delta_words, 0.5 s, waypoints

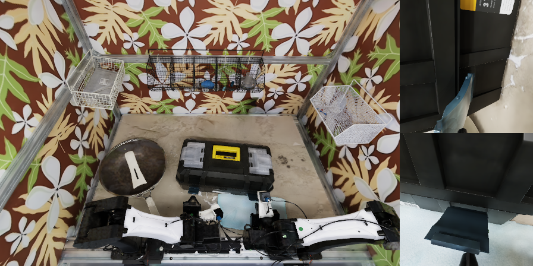R 234 786 253, -6 58 82, 100 -1 8, 0. L -24 778 283, 2 42 91, -1 91 -42, 0. Camera 887, 0 78 63, 100 0 0

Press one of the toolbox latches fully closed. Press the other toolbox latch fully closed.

R left 4 up 37 away 39 tipaway 1 ccw 1 L right 7 up 31 away 37 tipaway 1 cw 1
